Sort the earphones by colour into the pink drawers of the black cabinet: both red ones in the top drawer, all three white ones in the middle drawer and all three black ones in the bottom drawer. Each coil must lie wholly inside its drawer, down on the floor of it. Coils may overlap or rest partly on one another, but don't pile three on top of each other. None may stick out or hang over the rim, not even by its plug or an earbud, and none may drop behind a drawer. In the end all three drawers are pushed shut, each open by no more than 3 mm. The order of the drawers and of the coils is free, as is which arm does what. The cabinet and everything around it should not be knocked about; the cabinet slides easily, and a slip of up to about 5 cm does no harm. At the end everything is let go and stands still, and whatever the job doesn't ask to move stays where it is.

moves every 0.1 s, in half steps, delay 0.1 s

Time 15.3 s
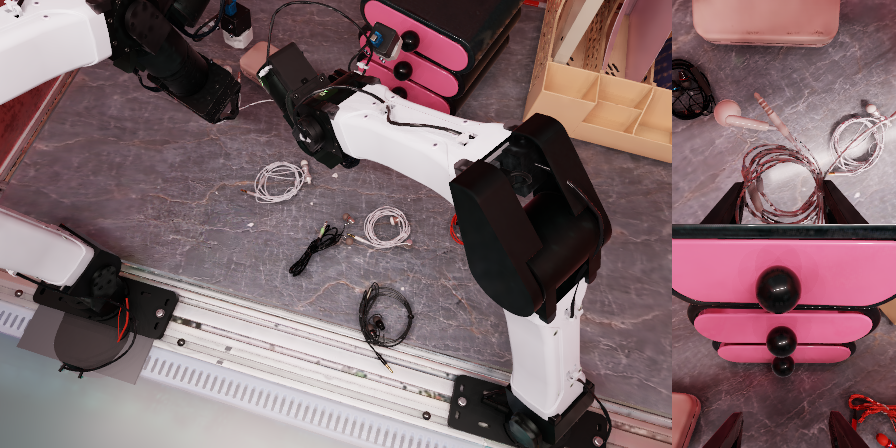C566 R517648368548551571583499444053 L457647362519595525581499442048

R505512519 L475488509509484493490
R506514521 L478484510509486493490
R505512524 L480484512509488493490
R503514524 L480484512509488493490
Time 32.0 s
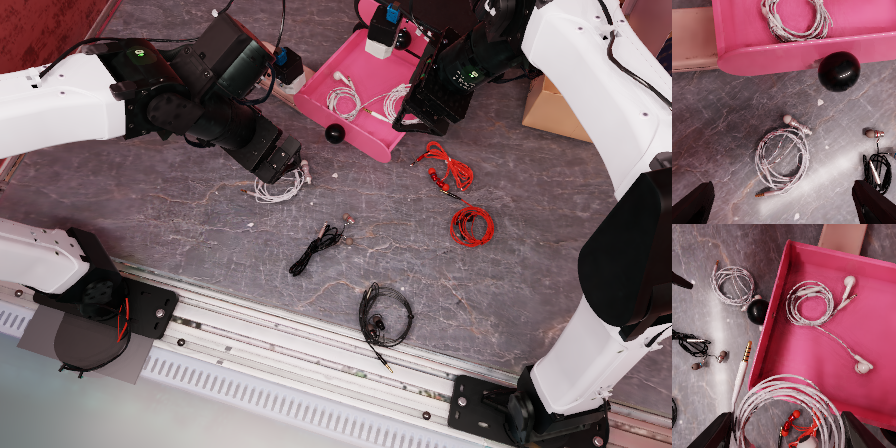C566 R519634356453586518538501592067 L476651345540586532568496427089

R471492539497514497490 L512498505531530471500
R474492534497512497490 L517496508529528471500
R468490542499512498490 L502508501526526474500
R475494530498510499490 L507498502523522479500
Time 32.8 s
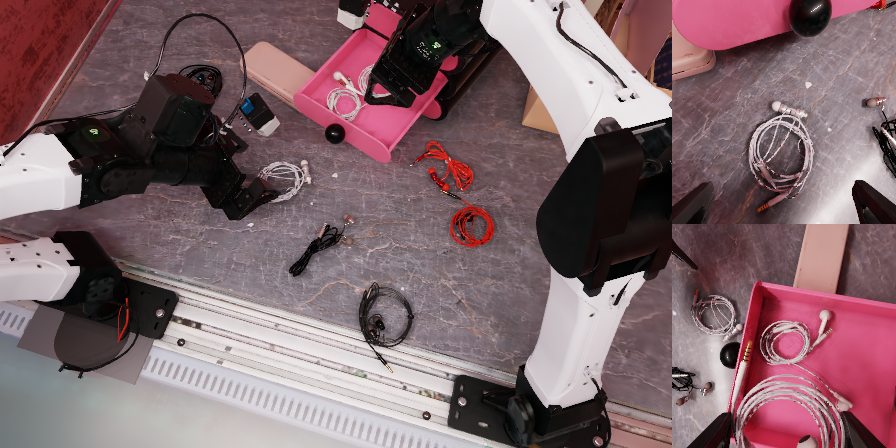C566 R513635364454587520543502590067 L473658341557574535554498416089

R502526508 L517500516508502492500
R503524510 L514504515509502493500
R501522512 L514506515507502494500
R501516512 L513500515507502494500
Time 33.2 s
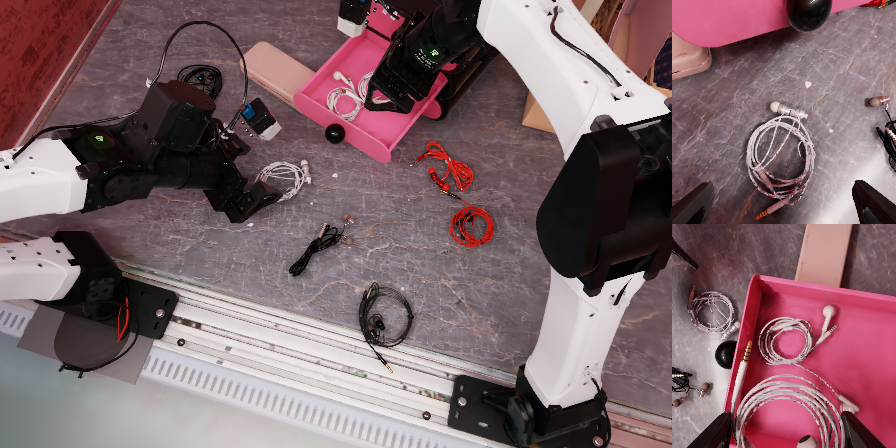C566 R513638364454587519543503590067 L473661341558574535553499415089

R501512510 L514494515507500494500
R500508508 L513488515506500492500
R498506507 L512490513507500494500
R500506506 L510490512505500495500
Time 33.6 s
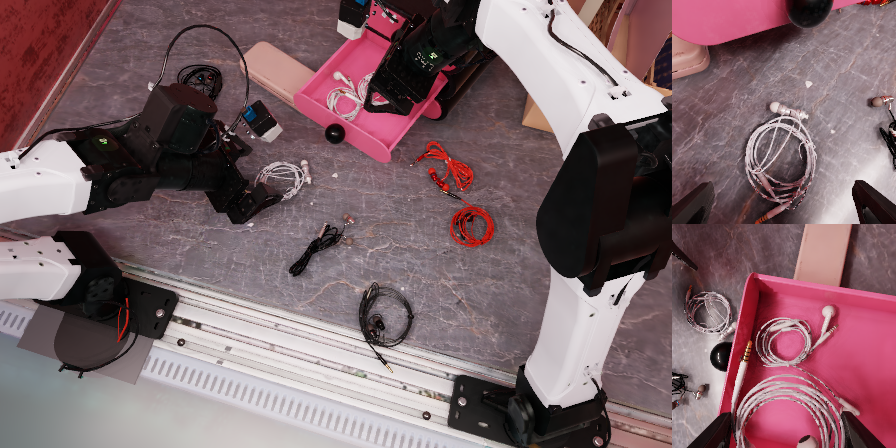C566 R513639365454587520543502590067 L473661342558573535553499415089

R500504506 L510490512505500495500
R502506506 L509492510505500495500
R501504504 L507494509
L504494505
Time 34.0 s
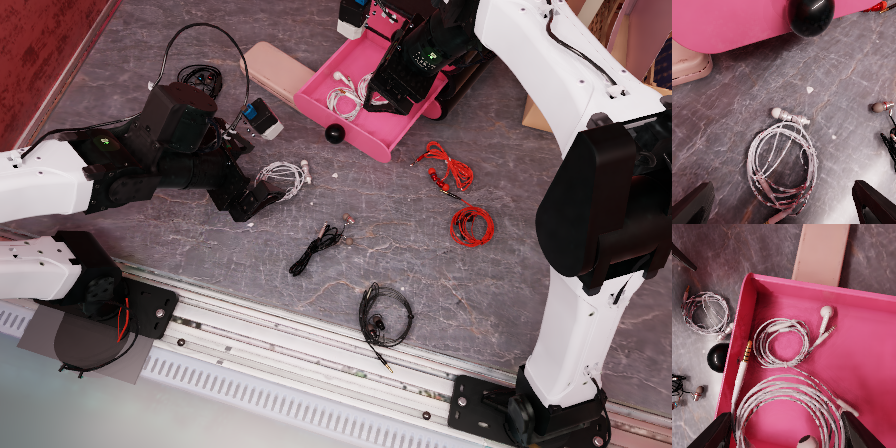C566 R513640365455587520544502590067 L475660343560571537553499415089

hold
hold
hold
L507518502500502500500
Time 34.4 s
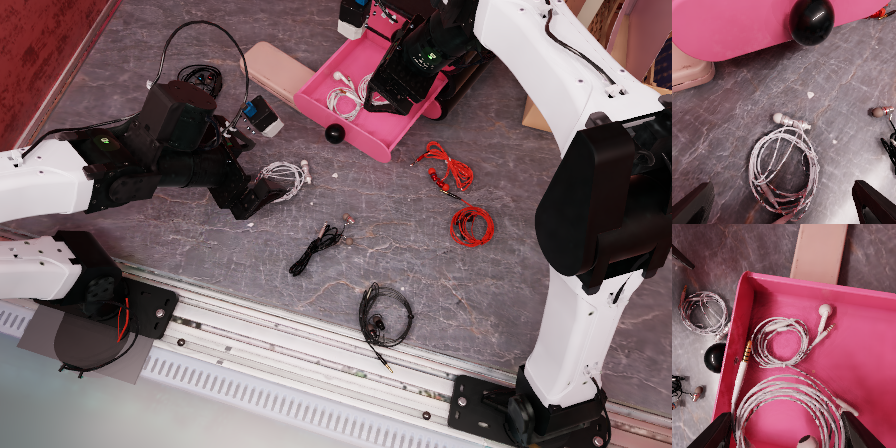C566 R514640365455587520544502590067 L475660343560571537553500415089

L514536506500504500500
L517548508
L517544508
L518526512505500495500
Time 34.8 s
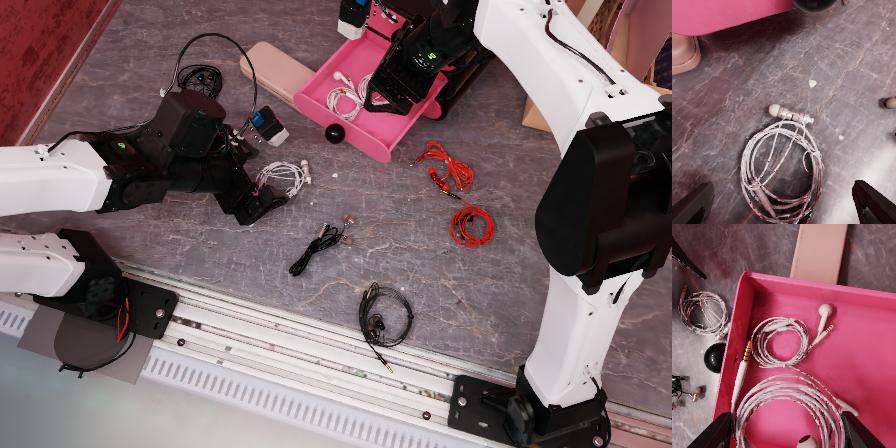C566 R514640365455587520544502590067 L475668343559573534552499414089

L518518512507500494500
L515516508507500494500
L510516506505500495500
R496506501 L507514504
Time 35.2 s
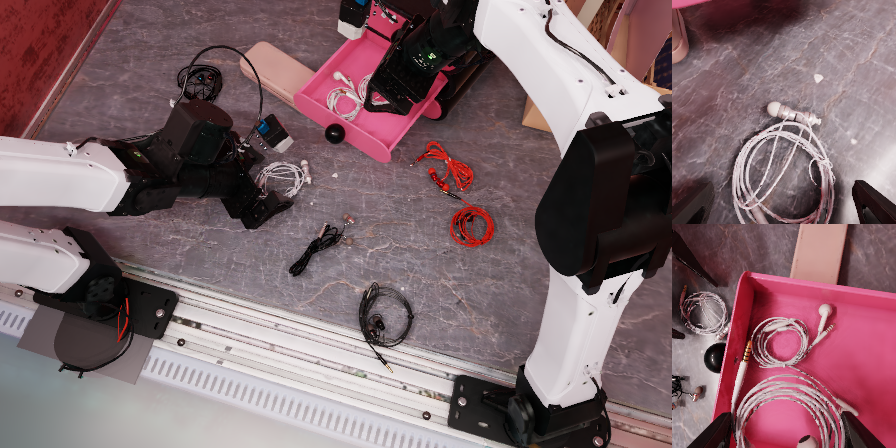C566 R514640365455587520544502590067 L476673344560572535552499414089

R496514501502496499490 L507512504
R496526501 L507510504
R498542499 L504512501
R499546498 L501514498
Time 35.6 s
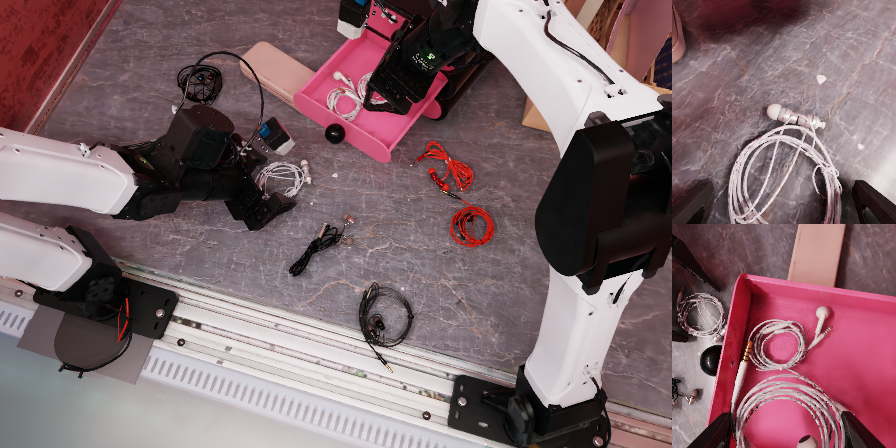C566 R513642366455587521544502590067 L478674345561570537551500414089

R498542501 L498518494
R495532505 L496518493497500503462
R495530505 L493518491495498505462
R497524503 L490518488493500506478
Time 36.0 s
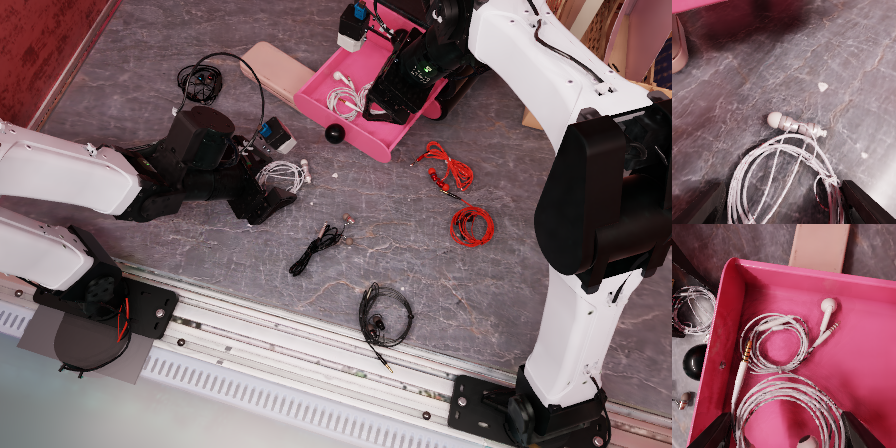C566 R513647366455587521544502590067 L478674346563568538551501414070

R498520499 L490518488493498506482
R497514497 L490518488493498506482
R498512494 L490516488493500506482
R498514494498498499514 L489492489493498506490
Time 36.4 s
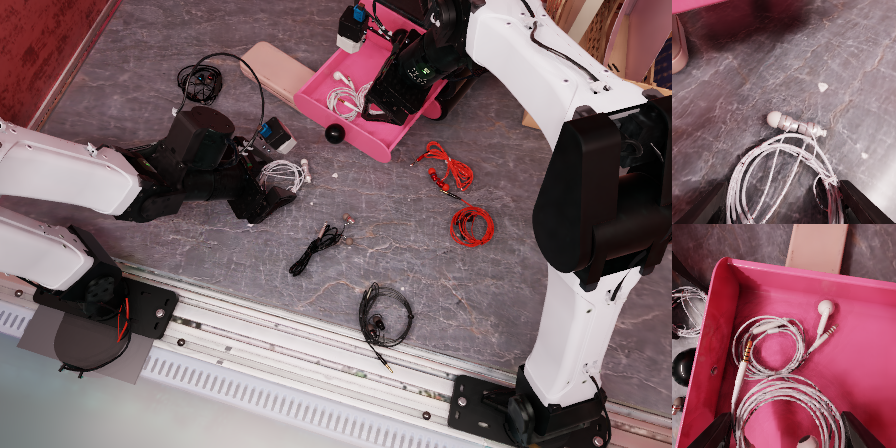C566 R513648367455587522544501590067 L478674346563568538551501414070

R498514492498498499511 L488468487493498506490
R498512494498498499509 L488440487493498506490
R498508494 L495412495
R497504497 L501406502
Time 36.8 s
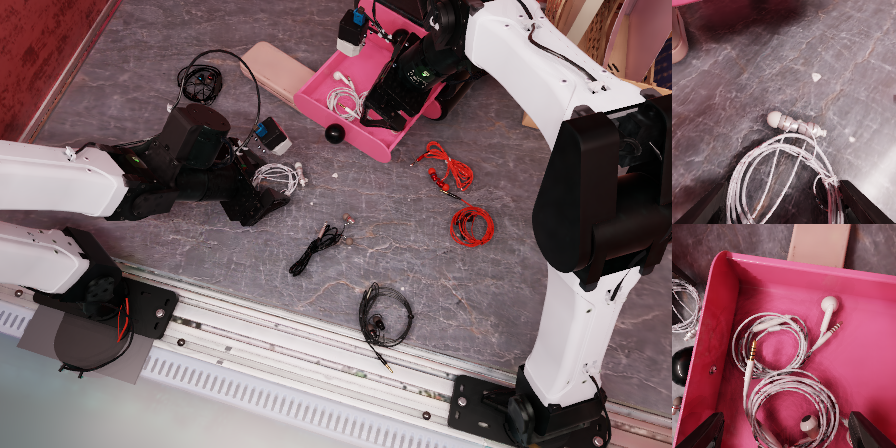C566 R513649367455587520544502590078 L477668344561570536551500414070

R500480494 L492400494499488502490
R504456493 L486396485497478503490
R506446492 L490390493499470502490
R505438496 L494390508499464502490
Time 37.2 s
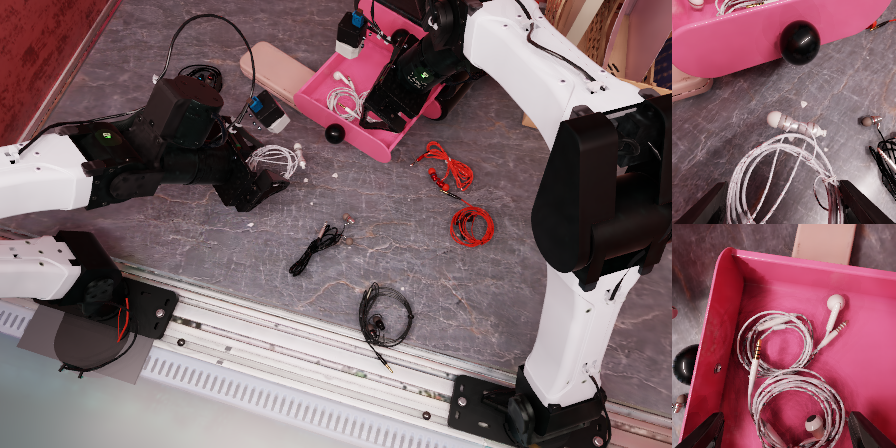C566 R513647366455587519544502590078 L478652342561570538554499416070

R505446496 L494412516499464504490
R507428494 L505420534499460504490
R507408494 L520422548501458504490
R527434486503506503500 L534426563502454501490
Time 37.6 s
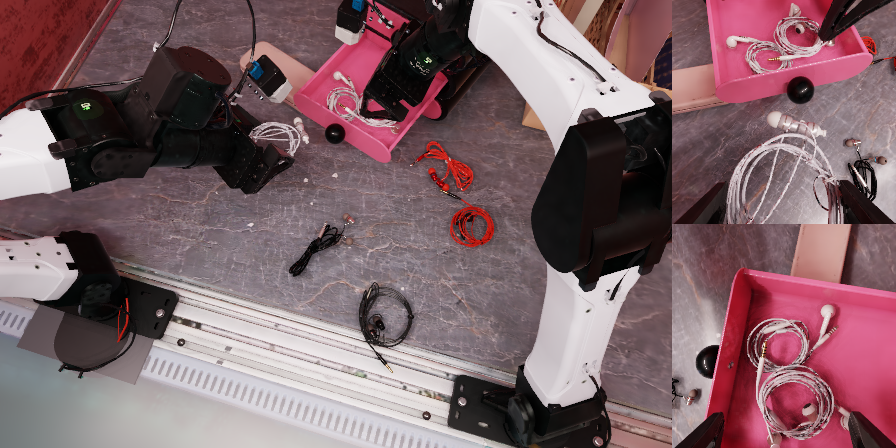C566 R513638367455587521543501590078 L480640345552573545566499425070

R552482471501512504500 L542430569506454498490
R572522453497514505507 L543442571507452496490
R581508463505518509507 L543450573507452496490
R573484480518518514505 L546456575507452496490
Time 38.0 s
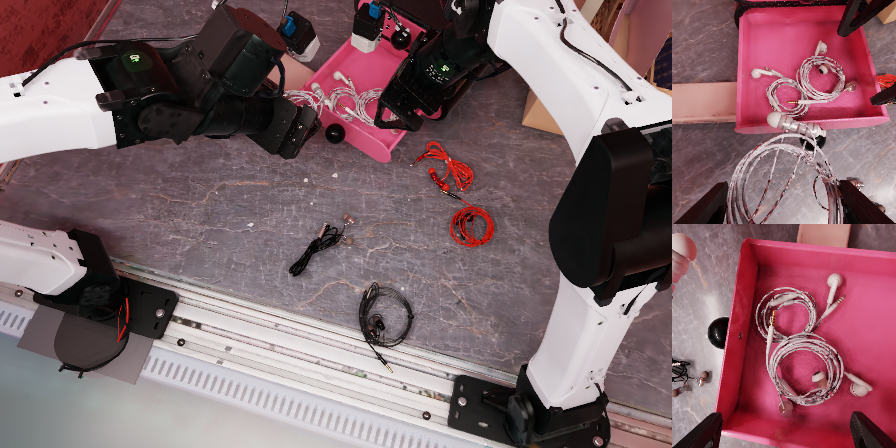C566 R522644359458589518549506587084 L489635354541574553579501439069

R566476484523516514500 L546458576509452495490
R560484483521516515500 L546464576509454493490
R558494486521514515500 L546470576511454495490
R556506486519514516500 L546478576509454495490
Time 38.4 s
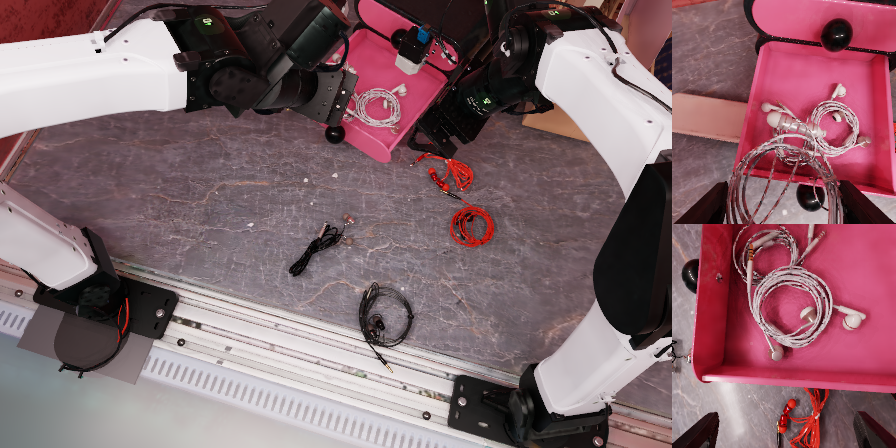C566 R534648354456586526558505582085 L498634365529574561590501456069

R553510487520514513500 L546482575509454495490
R533494499520508511500 L525482553509464495490
R526492503520508511500 L517484547510468497490
R521490509520506511500 L514486542510470497490
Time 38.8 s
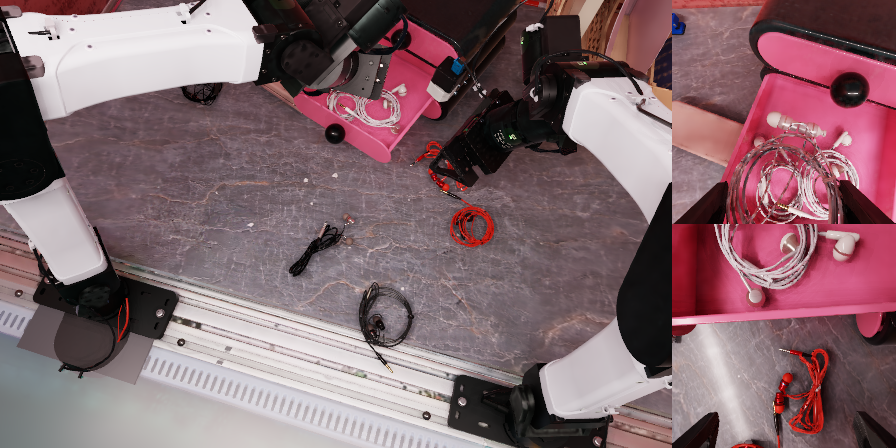C566 R541654350456584531563505577085 L505636373518574565596501471069

R525498499517508510500 L523486545510470497490
R518490503515506508500 L515488537510476499490
R507486509517502508500 L503496526508482500490
R502484514516500506500 L497496518508488500490
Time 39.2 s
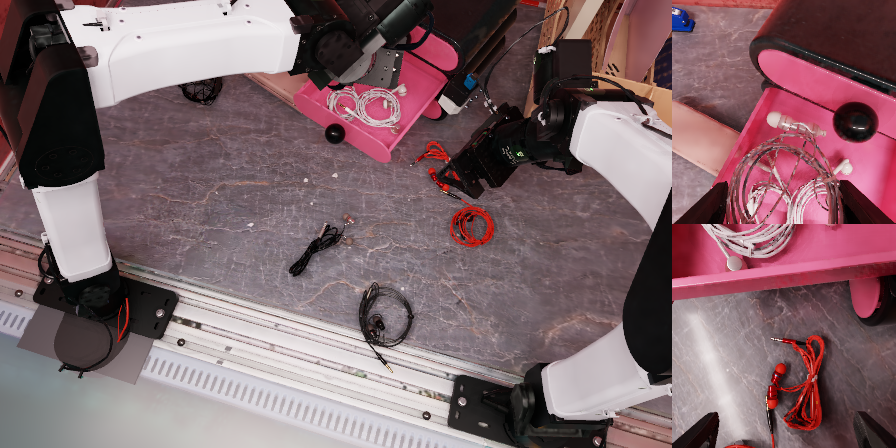C566 R545659349455583534566504575085 L509638378512574567598502481069

R499488511514500506500 L498496515510492499490
R501488510512500505500 L499500517510494499490
R501490510510500506500 L500506516508494500490
R501492510508500506500 L500508516508494500490
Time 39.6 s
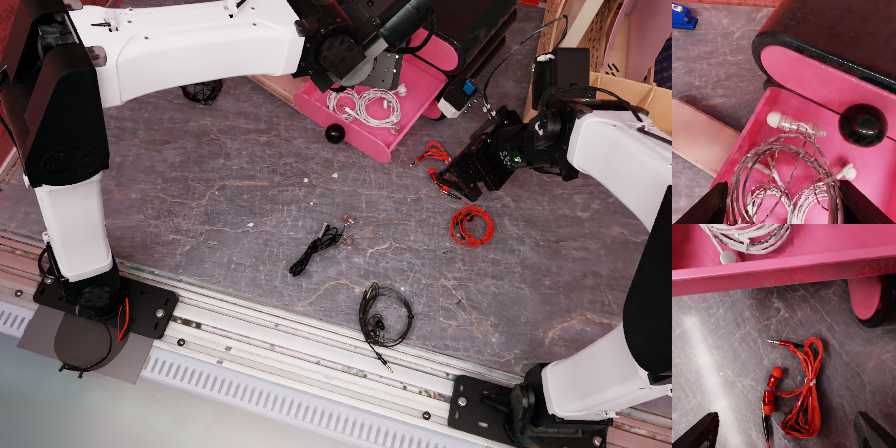C566 R545660349455582536566502575085 L508639378512573567598501482069

R500496508507500504500 L500506516508494500490
R501498504505502505500 L498504515508494500490
R501496504504502505500 L498498515508494500490
R501492504504502505500 L500492515508494500490
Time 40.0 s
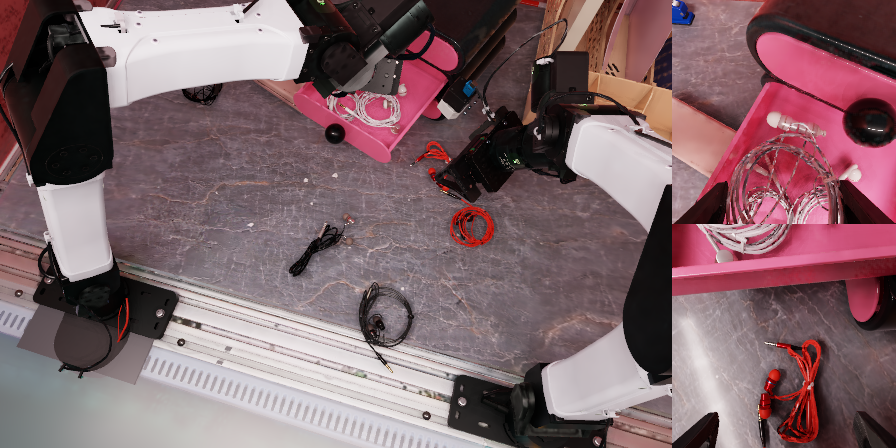C566 R545661349455581538566501576085 L509642378511573567598501482069

R502490506504500505500 L498490515508494500490
R501490504 L498490515508494500490
R501490504 L498488515508494500490
R501492504 L499488513508496498490
